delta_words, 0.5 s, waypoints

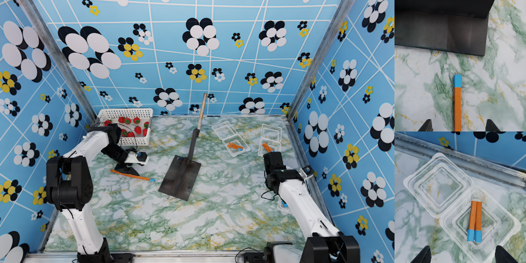R 358 778 334, 59 78 23, 36 0 -93, 59. L -263 810 437, 53 84 -12, -20 -1 -98, 49. Camera 909, -1 78 62, 100 1 0

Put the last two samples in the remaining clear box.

R right 1 up 4 near 1 tipright 1 open 1 L right 0 open 1
